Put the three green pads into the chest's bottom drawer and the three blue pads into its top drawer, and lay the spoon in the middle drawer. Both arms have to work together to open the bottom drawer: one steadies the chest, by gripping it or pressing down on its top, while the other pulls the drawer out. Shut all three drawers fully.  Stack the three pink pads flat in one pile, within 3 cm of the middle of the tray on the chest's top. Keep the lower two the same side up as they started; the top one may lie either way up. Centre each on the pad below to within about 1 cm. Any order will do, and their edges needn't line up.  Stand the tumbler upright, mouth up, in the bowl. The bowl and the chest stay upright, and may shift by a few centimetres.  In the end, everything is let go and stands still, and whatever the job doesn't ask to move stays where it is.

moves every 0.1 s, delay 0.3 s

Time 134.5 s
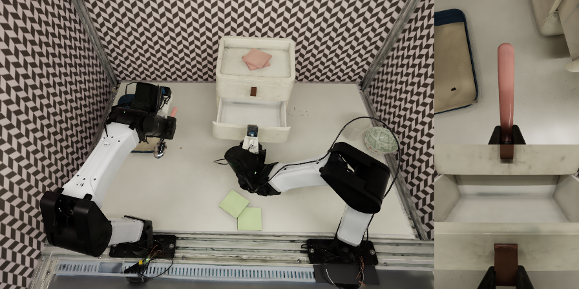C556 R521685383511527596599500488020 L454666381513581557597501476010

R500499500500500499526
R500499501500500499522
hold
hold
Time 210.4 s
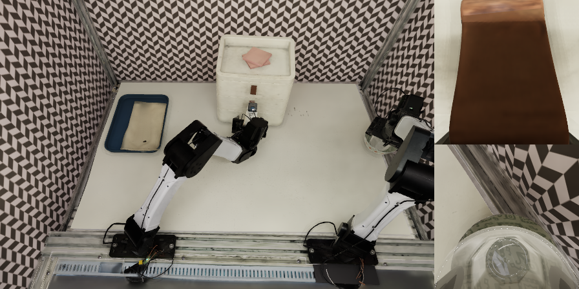C556 R644697392533583544580500440082 L525703422510531595599502489086

hold
R500499501500500500514
R500499501500500500513
R500499500500500500512
hold
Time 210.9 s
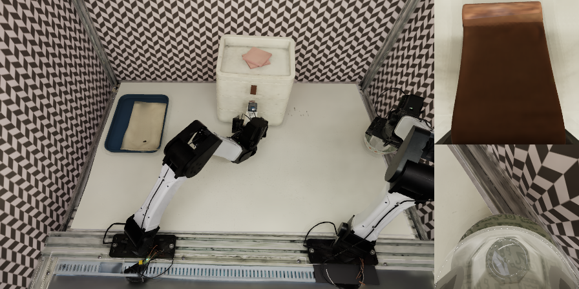C556 R644697392533583544580500440082 L525703422510531595599502488086

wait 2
R495489493 L499500488
R491478487 L498500477
R487467481 L497498468
R484460478 L495497462
R483465478 L498492457
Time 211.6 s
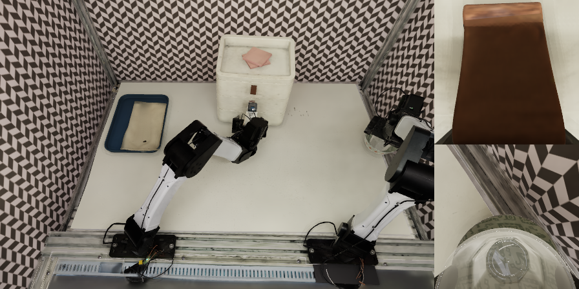C556 R644696392533583544580500440093 L525703422511530595599501488086

R484476478 L498490456
R485487480497499501500 L495493460498498503500
R484492481496499502500 L494499472498498503500
R484494481497499502500 L493505482497498504500
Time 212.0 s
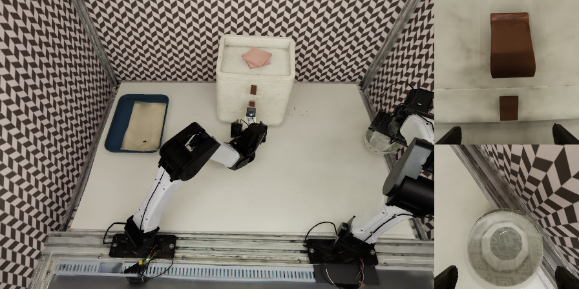C556 R641683386535581547579501439093 L525700412513529595599499487086

R483495482497499501500 L492510487497498504500
R484497483498499501500 L492512487496498505500
R484502484497499502500 L492512487496498505500
R485505484496499502500 L493511488496498505500
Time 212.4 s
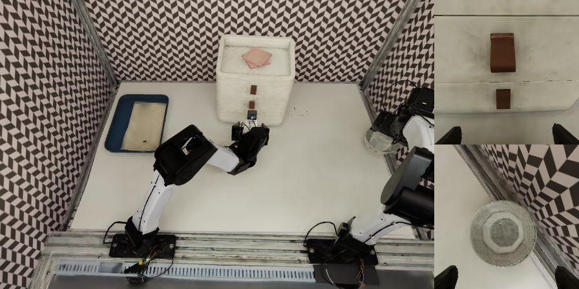C556 R640680383535582546579500439093 L525696408514527595599498487086

R485505486496499502500 L495509489497498505500
R485504486496499502500 L498506492498499504500
R486504487497499502500 L498504495
R488506488497499502500 L498503498
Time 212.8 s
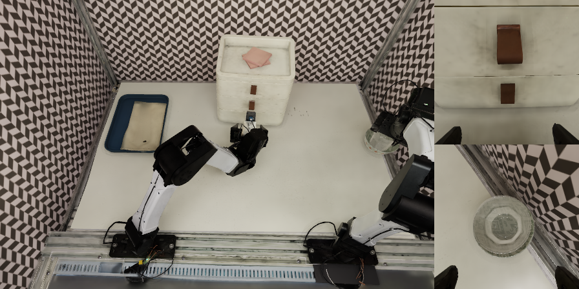C556 R637677380535581546579500439093 L523698407511529595599500488086

R489507490497499502500 L498501500
R490508492497499502500
R491508493497498502500
R491508493497498501500
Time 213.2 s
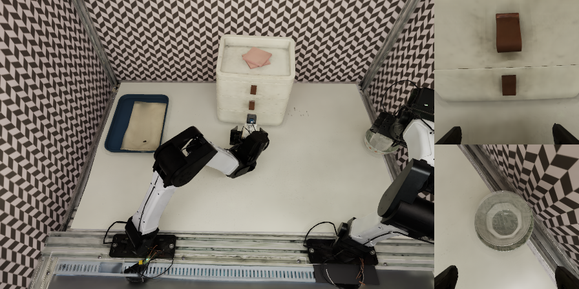C556 R636676378535582546579500439093 L523699405510530595599502489086

R491507493497498501500
R492506494498498501500
R495502497
R498501499
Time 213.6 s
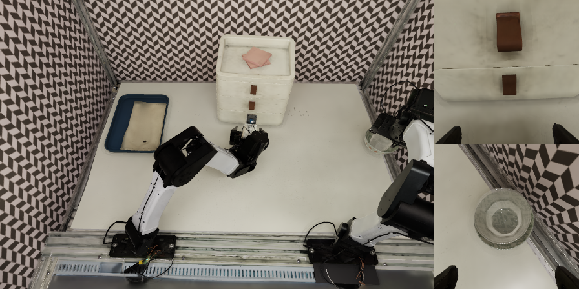C556 R635677378535582545579500439093 L523699405510530595599502489086

hold
hold
hold
hold
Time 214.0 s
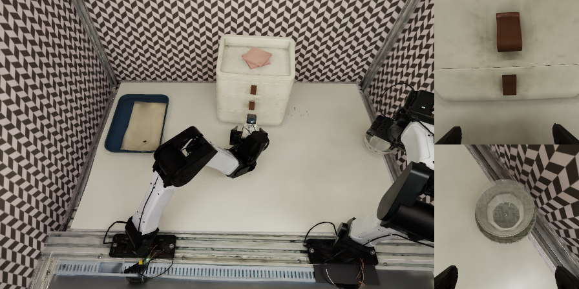C556 R634678376534583545580500440093 L523699405510530595599502489086

hold
hold
hold
hold
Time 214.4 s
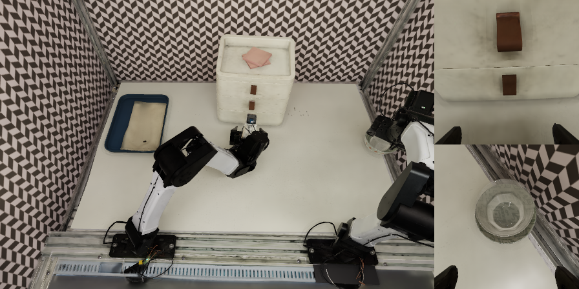C556 R634678376534583545580500440093 L523699405510530595599502489086

hold
hold
hold
hold
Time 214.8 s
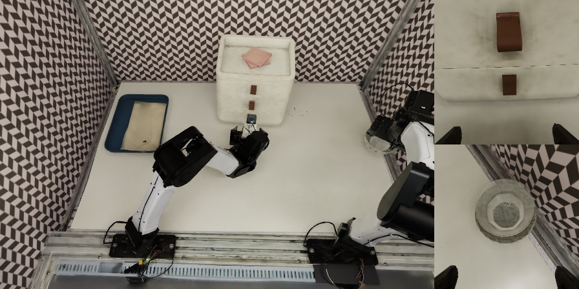C556 R634678376534583545580500440093 L523699405510530595599502489086

hold
hold
hold
hold
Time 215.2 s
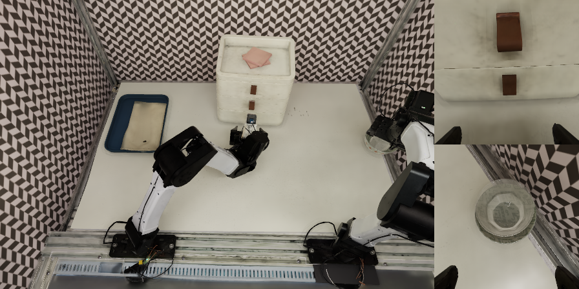C556 R634678376534583545580500440093 L523699405510530595599502489086

done
